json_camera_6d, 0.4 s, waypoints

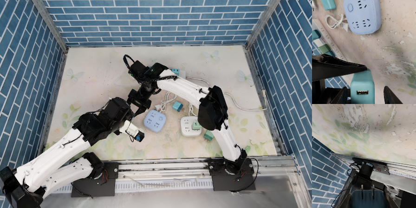R -113 37 834, -56 72 41, 83 54 18, 40. L -122 55 804, 25 -11 96, -57 78 24, 47. Camera 901, 1 -46 -89
{"right": {"position": [-0.113, 0.037, 0.834], "rotation": [0.088, -0.437, 0.895, 0.825, 0.536, 0.180], "gripper": 0.040}, "left": {"position": [-0.122, 0.055, 0.804], "rotation": [0.779, 0.612, -0.134, -0.574, 0.783, 0.239], "gripper": 0.047}}

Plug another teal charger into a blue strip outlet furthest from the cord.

{"right": {"position": [-0.113, 0.037, 0.834], "rotation": [0.088, -0.437, 0.895, 0.825, 0.536, 0.180], "gripper": 0.000}, "left": {"position": [-0.118, 0.052, 0.809], "rotation": [0.780, 0.608, -0.148, -0.566, 0.786, 0.248], "gripper": 0.047}}
